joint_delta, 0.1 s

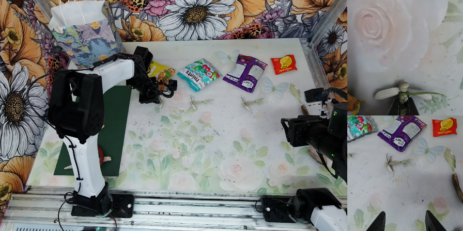R joints 4 37 33 -38 -3 -3, 234 -279 160, 73 11 -67, 14 -99 0, 46. L joints -14 124 88 -50 17 72, 398 152 15, 1 -30 -96, -100 -4 0, 11. Camera -20 30 702, 45 7 -89, 3 -100 -6

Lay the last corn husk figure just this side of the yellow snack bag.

R500500500500500500499 L500500500500500500524
